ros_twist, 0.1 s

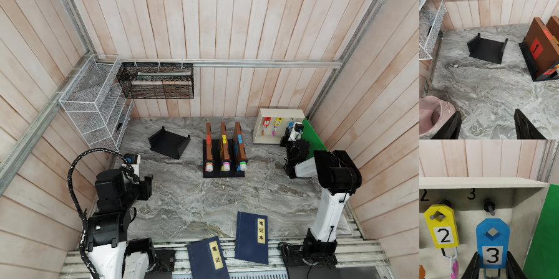R 527 -350 144, 98 -20 -1, -20 -98 2, 30. L 223 305 264, 82 -8 -56, -10 -100 0, 60. Camera -106 90 878, 62 -3 -78, -4 -100 1

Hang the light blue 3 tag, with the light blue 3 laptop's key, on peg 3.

right_twist: {linear: {x: 0.009, y: -0.001, z: 0.003}, angular: {x: 0.00, y: -0.04, z: -0.01}}
right_gripper: {position: 0.000}
left_twist: {linear: {x: 0.000, y: 0.000, z: 0.000}, angular: {x: 0.00, y: 0.00, z: 0.00}}
left_gripper: {position: 0.060}
